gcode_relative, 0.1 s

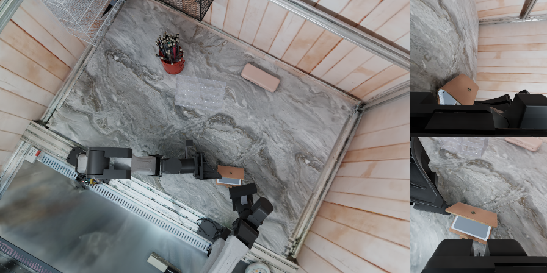R 185 -273 46, 53 46 -71, 64 -77 -1, 0. L 201 -171 81, 50 -85 -16, 3 -17 99, 50. Camera 188 -124 1182, 12 6 -99, 47 -88 0

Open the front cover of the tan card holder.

T2 G91 G1 X0.2 Y-0.2 Z0.5 A0.0 B0.0 C0.0 S50.3
